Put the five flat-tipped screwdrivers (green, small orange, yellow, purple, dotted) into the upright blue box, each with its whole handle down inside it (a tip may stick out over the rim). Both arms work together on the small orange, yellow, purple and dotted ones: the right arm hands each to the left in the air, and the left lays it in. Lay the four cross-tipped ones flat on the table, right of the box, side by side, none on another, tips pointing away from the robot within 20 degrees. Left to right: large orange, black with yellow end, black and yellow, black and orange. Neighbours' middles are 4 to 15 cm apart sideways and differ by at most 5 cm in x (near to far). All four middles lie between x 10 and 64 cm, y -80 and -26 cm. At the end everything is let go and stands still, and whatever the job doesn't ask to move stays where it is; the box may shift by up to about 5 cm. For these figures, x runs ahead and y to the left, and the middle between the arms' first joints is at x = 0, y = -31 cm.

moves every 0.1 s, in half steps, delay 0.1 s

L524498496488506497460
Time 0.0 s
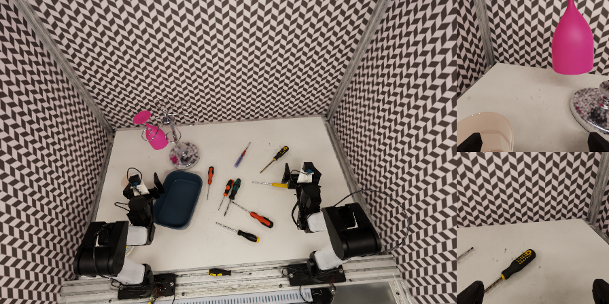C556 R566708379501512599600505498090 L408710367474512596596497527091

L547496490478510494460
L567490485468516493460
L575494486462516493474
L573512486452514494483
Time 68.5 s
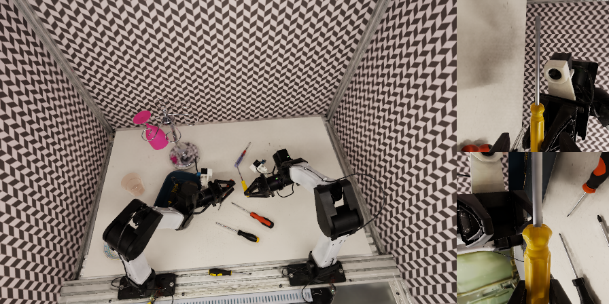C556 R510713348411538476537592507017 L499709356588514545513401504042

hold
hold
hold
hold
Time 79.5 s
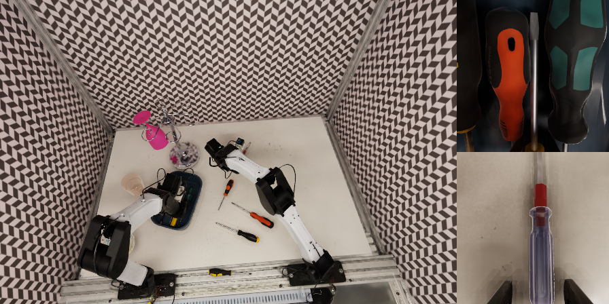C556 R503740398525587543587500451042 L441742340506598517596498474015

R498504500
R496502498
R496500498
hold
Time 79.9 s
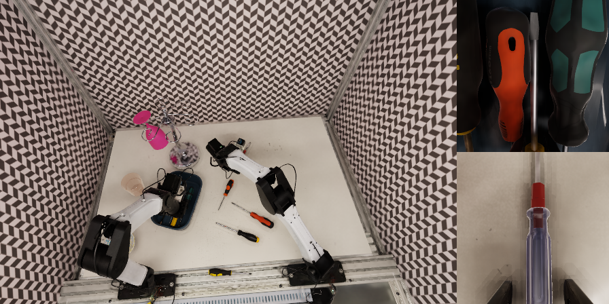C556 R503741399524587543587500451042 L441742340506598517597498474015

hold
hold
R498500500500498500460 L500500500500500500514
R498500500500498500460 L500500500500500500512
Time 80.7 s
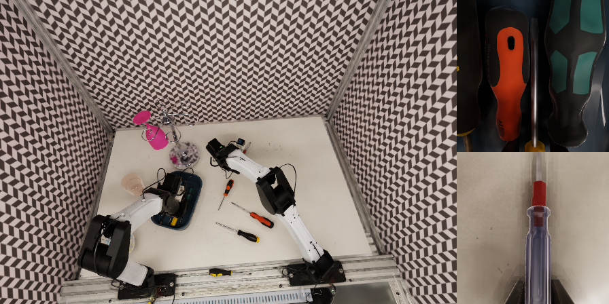C556 R503741398524587543587500451020 L441742341506598518597498474025

R500482500 L497482494
R500466498 L497462492
R501444492503496506490 L497438486
R499424486509492515490 L501412488
R500412474516484527490 L514398499509498485500
R494400471523476540490 L522398502510494473500
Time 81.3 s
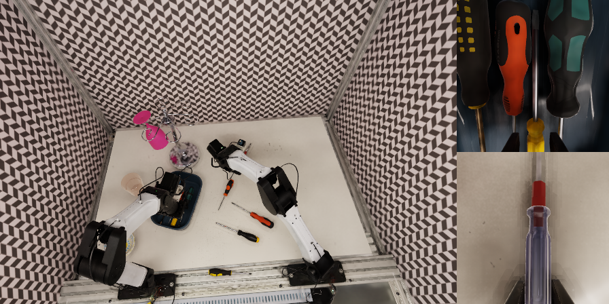C556 R506740393522589540589498454020 L441733340506598518597499474025

R482394478530472553490 L536410501507494458519
R471392492535470561490 L548416504506492448519
R468400493535470563490 L561422513509494443511
R467406489531470563490 L571422520511496439500
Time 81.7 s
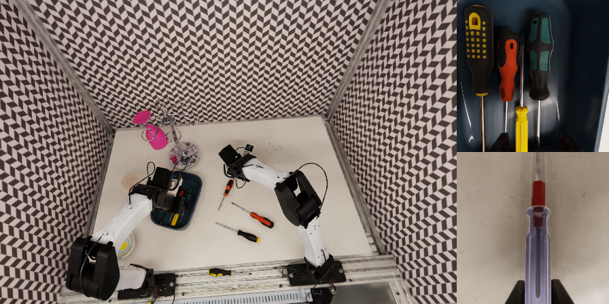C556 R509733384499588547592519466020 L445723340523595522596481478044

R465406487529468563490 L578422526511498437500
R465404485529468565490 L581416537513498435500
R465400481527468566490 L584416547514498433500
R468400477525466566490 L588418553514500431500
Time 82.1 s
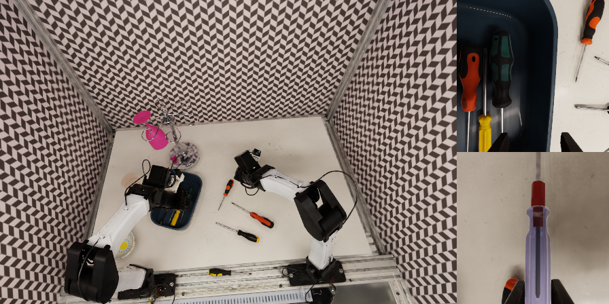C556 R510729377472583549587543478020 L455717342546585524588457481044

R466398475525466566490 L587428559512500431500
R466398471523464566490 L587440565510502433500
R469398467521466564490 L585448569507502434500
R469396467519466564490 L584454571505502436500
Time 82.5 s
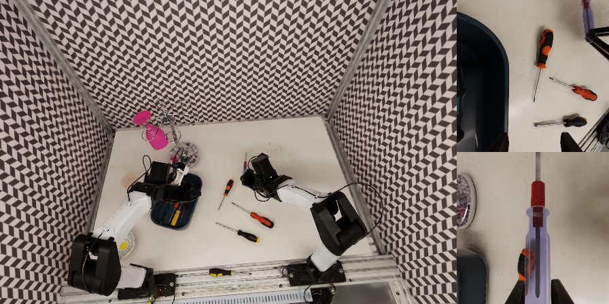C556 R510725370446571545575565488020 L466713350567569526574434484044

R469406481520472550490 L583456571503502436500
R470416496519480536490 L583456571503502438500
R471428506518488524490 L583454569503502440500
R479436506517492517490 L583452565501502442500
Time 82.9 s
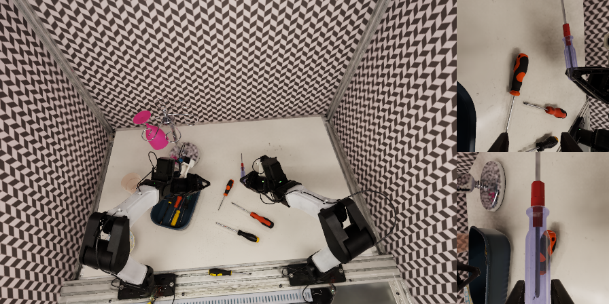C556 R508721367432561540565576495020 L475715360581552526556417492044

R483440509517494515490 L581450567501502444500
R485442509517496515490 L577448566500500446500
R487448509515498513490 L560442553505502458500
R493466507509498509490 L554436547507502462500
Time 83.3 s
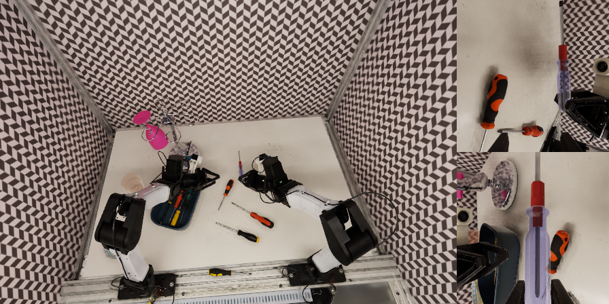C556 R506715368428555542561579500020 L484717368589537526538407501044

R498486504 L549436544509502467500
L547446542509502469500
L540456531506504474500
L534458525506504476500
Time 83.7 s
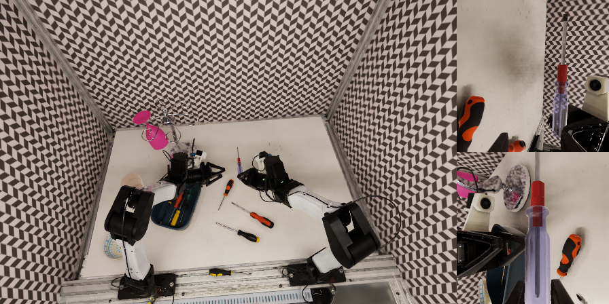C556 R506713368427553542559580502020 L489715374592527528527404505044

L530454525508504479500
L530456523510504481500
L529460518509504483500
L527462516509504485500
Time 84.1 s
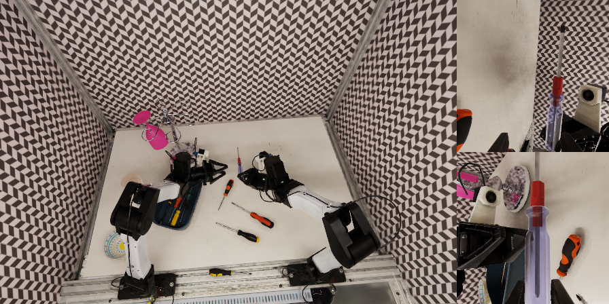C556 R506713368427553542559580502020 L492714377593521529520402507044

L527464518509504485500
L523466516511504487500
L519466514513504489500
L513466509513504493500
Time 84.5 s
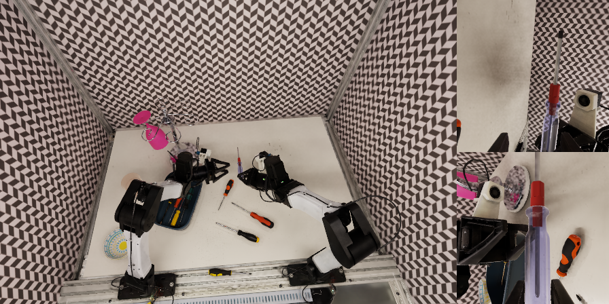C556 R506713368427553542559580502020 L494714379594518529516402509044

L511466507513504493500
L511468507512504495500
L511468507512504495500
L510474505512504495500
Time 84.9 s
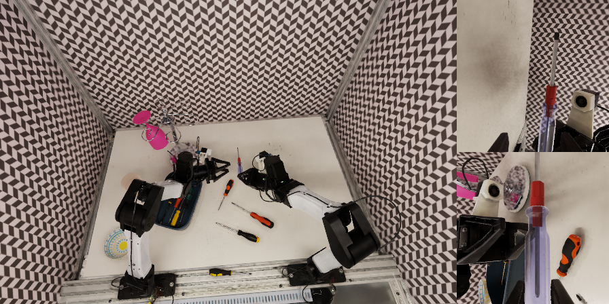C556 R506713368427553542559580502020 L495712379594516530515401507044

L506482500508504497500
L502494496
hold
hold
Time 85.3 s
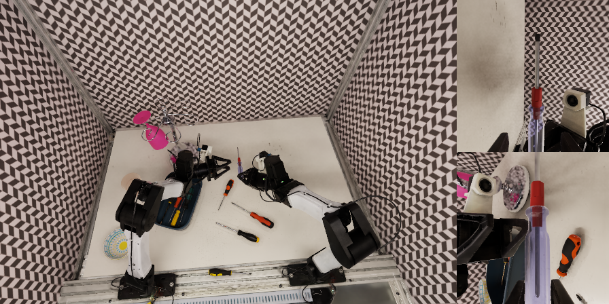C556 R506713368427553542560580502020 L495709380595514529513401503044

hold
hold
hold
L520502506
L535504511
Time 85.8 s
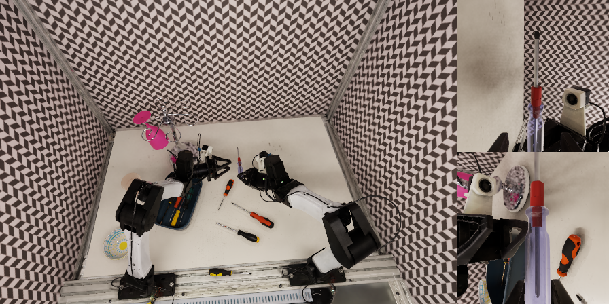C556 R506713368427553542560580502020 L496709380595513528513401503044

L541504513
L537506515
L525508516496494502500
L517508517496492502500
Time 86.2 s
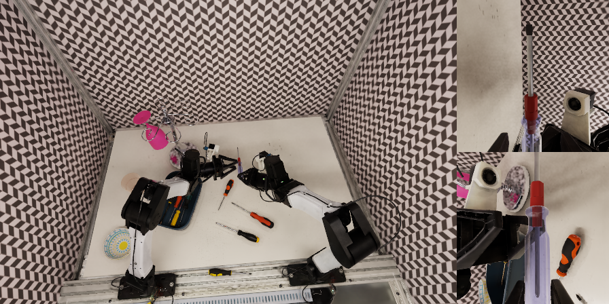C556 R506713368427553542560580502020 L503709380596512526513401501044

L515510515496492502500
L513510513496494502500
L513510513496494502500
L513508513496494502500
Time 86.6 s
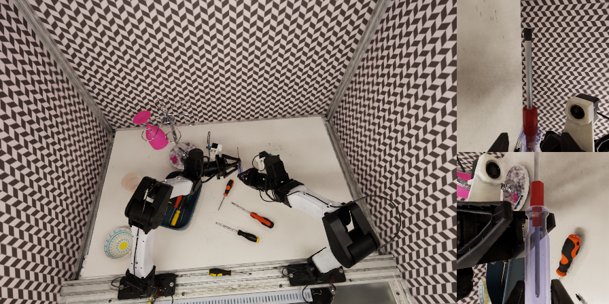C556 R506713368427553542560580502020 L506710381596512526513401501044

L511508513496494502500
L507508513496494504500
L501508510496494504500
L497508508494494503500
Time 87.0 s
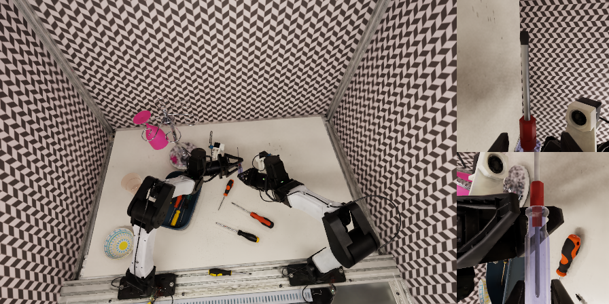C556 R506713368427553542560580502020 L508710382596512527513401500044

L497510508494494503500
L498510506496494502500
L498508506496494502500
L498506504
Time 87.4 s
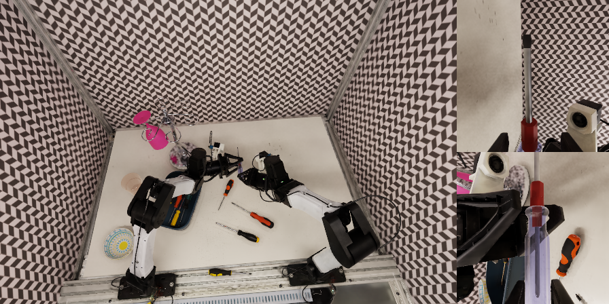C556 R506713368427553542560580502020 L508710383595513528513401501044

L498506502
L498506500
L500504500
hold
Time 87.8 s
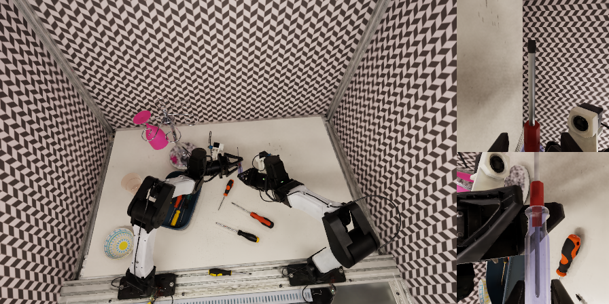C556 R506713368427553542560580502020 L507710383595514529513401502044

hold
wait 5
L498502498500502500460
L498502498500502500460
L500500498500502500475
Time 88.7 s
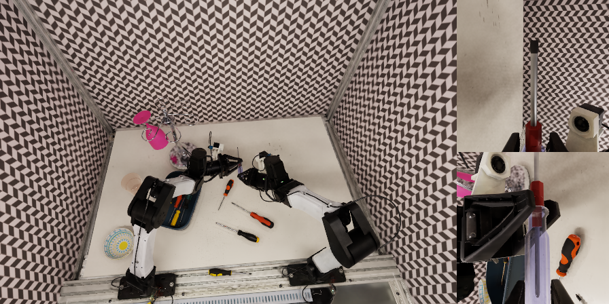C556 R506713368427553542560580502020 L507711384594514530514401503018

L500500498500502500482
L500500498500502500482
L500500498500502500482
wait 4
R500500500500500500518
R500500500500500500518
R500500500500500500515
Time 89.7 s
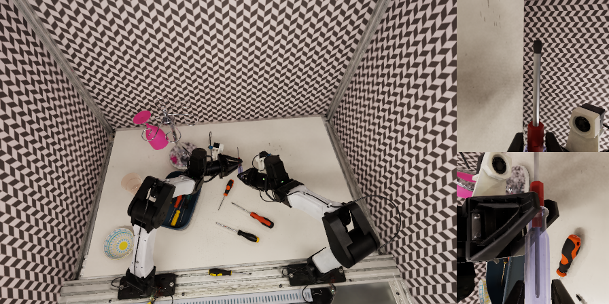C556 R506713368427553542560580502035 L508711383595514528514401504018

L498496504
L498492506
L498492506
R513490493 L500492506
R527482484 L500492504
R539476469 L484492501
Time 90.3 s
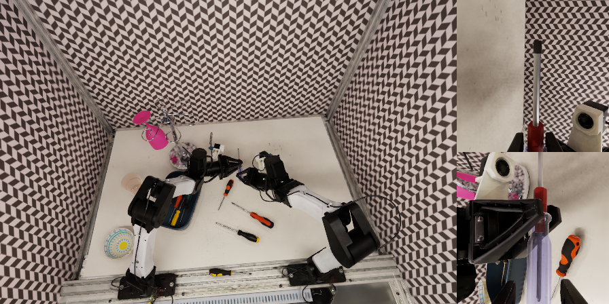C556 R507713368428554543560580501036 L508712382595515527514401504018

R540472453502496500500 L468490495
R522490450500478496507 L450490478507500509490
R506516456499462492507 L433484464513504517490
R493530465499450488500 L428470454520508524490
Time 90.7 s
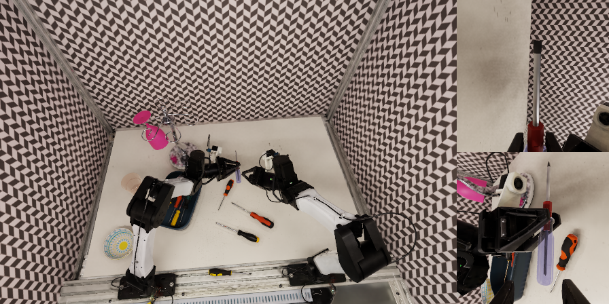C556 R512708366426552543560579507042 L502715380594519528519402506018

R484526473503442488500 L430464450526512528490
R480518472507438489500 L430480444523512534490
R482516470507438489500 L429500440517512538490
R483518466507438487500 L425512438513510541490
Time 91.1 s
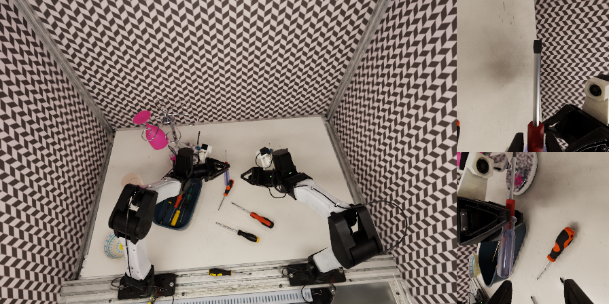C556 R510710366422557526562574525042 L492709375591529528532406491018

R485520465507438487500 L421516437513510543490
R487522463507440487500 L419518437510508547490
R491524461507440487500 L419520437510506551490
R491524461507442485500 L419524435506504553490
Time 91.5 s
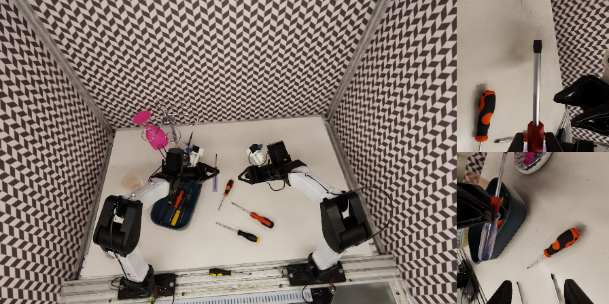C556 R507711367422562510558566548042 L481709369585544529550415482018

R491522461507442485500 L417528435504502554490
R491522459507442483500 L415534435499502556490
R493522459507444483500 L413538435497500558490
R492524455508444481500 L411540435495500560490
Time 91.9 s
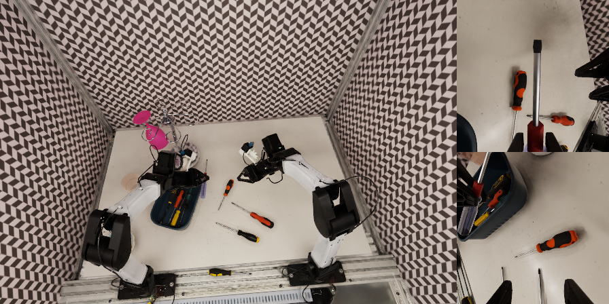C556 R505713368427568497549555567042 L470712362572563530569431478018

R494528455508444479500 L411538435493500562490
R495528457508446477500 L411536435491502561490
R497528460508448475500 L409536436489502563490
R499528460508448473500 L409532436487502561490
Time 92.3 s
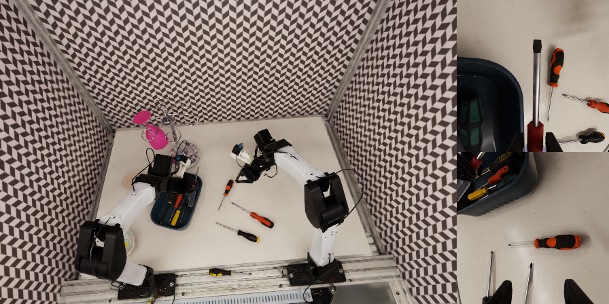C556 R502714368435575488535543583042 L459717355552581529585453477018

R501528462510448473500 L409528438487502561490
R503530462508450473500 L411522441487504561490
R503530462508450471500 L411520441487504561490
R503528462508450471500 L414516443487506557490
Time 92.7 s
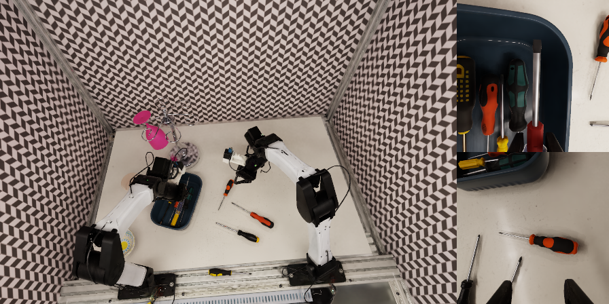C556 R499716367448584484518529594042 L448722349527593524595478477018

R503528464508450471500 L418512445488506553490
R507528462508450471500 L441506455489504537490
R509528465508452471500 L463504463490502525490
R509528465508452471500 L478502470493502513490
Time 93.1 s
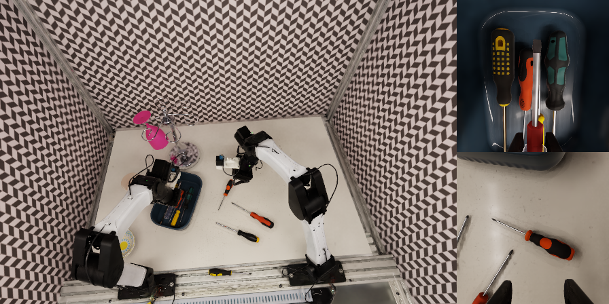C556 R497718367461591485497516599042 L439723345510597520597495475018

R507528466508450471500 L486500473493500509490
R507528468508450471500 L490498475494500505490
R509530469506450470500 L492498475494500505490
R511528469506450470500 L494498479
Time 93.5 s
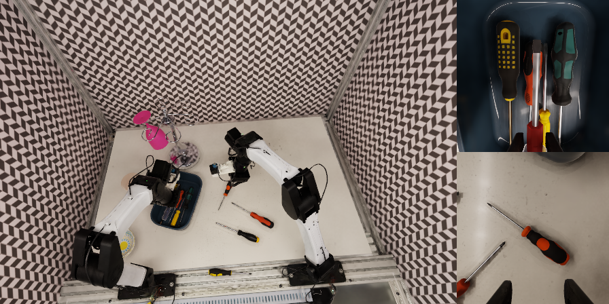C556 R494720366474596488475505597042 L438723344507598519597498475018

R510528471506450472500 L495500486
R510526471506448472500 L497502490
R508526471506448472500 L498504494
R508528471504446474500
